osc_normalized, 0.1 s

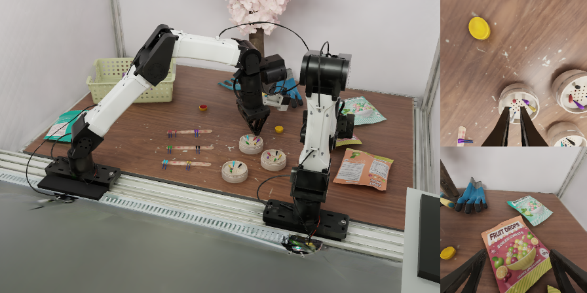R 360 -309 89, 95 -3 -32, -1 -100 7, 92. L 289 -103 57, 8 -11 -99, -78 -63 0, 16. Camera -916 -390 828, 79 26 -56, 31 -95 0

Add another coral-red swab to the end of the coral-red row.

[0.000, 0.000, 0.000, 0.000, 0.000, 0.000, -1.00, -0.001, 0.004, -0.021, 0.009, 0.012, -0.008, 0.63]
